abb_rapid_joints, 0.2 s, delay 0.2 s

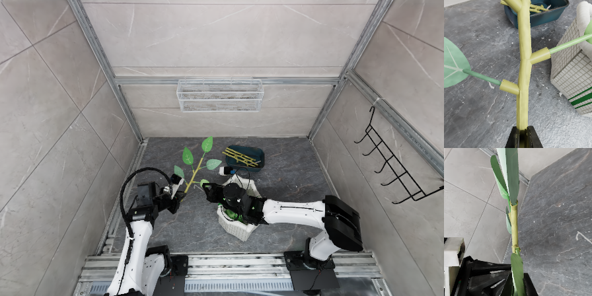R joints 66 93 57 19 17 59, 250 124 225, 65 71 -28, 29 -56 -78, 8. L joints 7 48 35 -35 38 30, 244 230 166, 58 -56 -59, -64 -76 9, 8. Camera -127 77 902, 65 -3 -76, -4 -100 1
T_ROB_R: MoveAbsJ [65.6,93.4,57.4,18.7,17.0,58.7], vmax, fine, tool0;
T_ROB_R: g_MoveTo 7.6;
T_ROB_L: MoveAbsJ [6.5,48.2,34.6,-35.3,38.1,29.8], vmax, fine, tool0;
T_ROB_L: g_MoveTo 8.4;

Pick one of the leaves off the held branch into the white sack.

T_ROB_R: MoveAbsJ [66.8,90.5,57.3,16.1,21.8,58.9], vmax, fine, tool0;
T_ROB_R: g_MoveTo 0.0;
T_ROB_L: MoveAbsJ [6.3,48.4,34.6,-35.0,37.6,29.8], vmax, fine, tool0;
T_ROB_L: g_MoveTo 0.0;
